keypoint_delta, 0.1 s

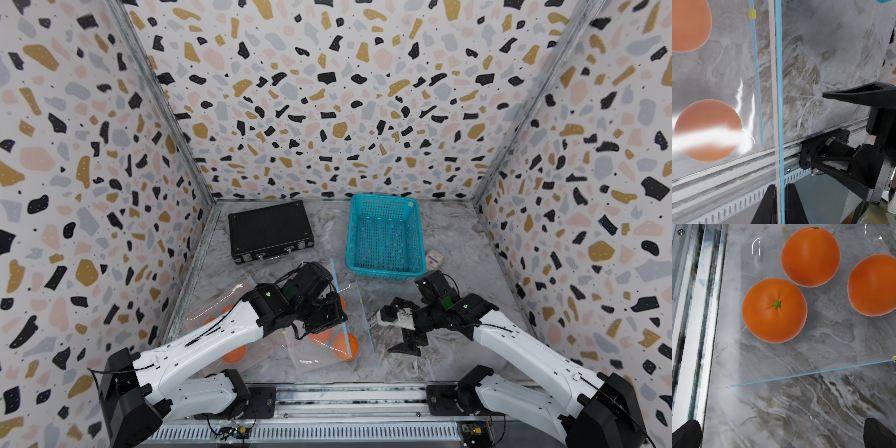R 161 755 251, -67 74 -2, -1 2 100, 91. L 32 690 263, 64 75 14, 74 -66 13, 3. Camera 882, 2 77 64, 100 -2 0

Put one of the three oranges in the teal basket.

R466503495513503486499503495 L478491496524471491535470494
